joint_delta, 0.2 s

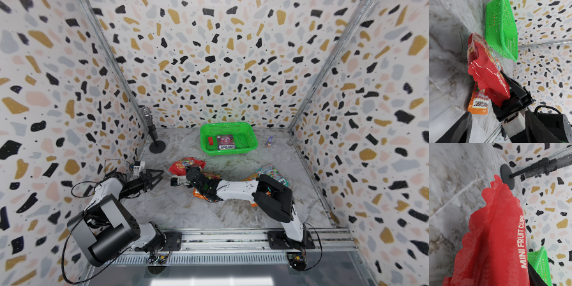R joints 67 123 80 18 23 -51, 310 200 113, 71 56 -43, 56 -8 83, 39. L joints 41 81 45 -56 73 15, 257 315 166, 60 -74 -30, 5 -34 94, 59. Camera -57 64 791, 64 -2 -77, -1 -100 2

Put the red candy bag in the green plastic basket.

R494463531468533485461 L509507532396456596501
